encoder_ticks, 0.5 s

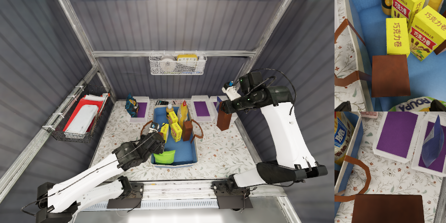R joints 6 89 116 -84 0 -11, 338 -268 346, 52 6 -85, 27 -96 9, 42. L joints -56 59 56 -49 -28 -29, 217 125 219, 68 -20 -71, -28 -96 0, 77. Camera -50 61 797, 63 -1 -77, -2 -100 -1
2113,3066,3366,1092,2049,1927,42,1416,2721,2682,1493,1731,1717,77

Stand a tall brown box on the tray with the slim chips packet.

1982,3125,3412,1160,2010,1822,34,1416,2721,2682,1493,1731,1717,76
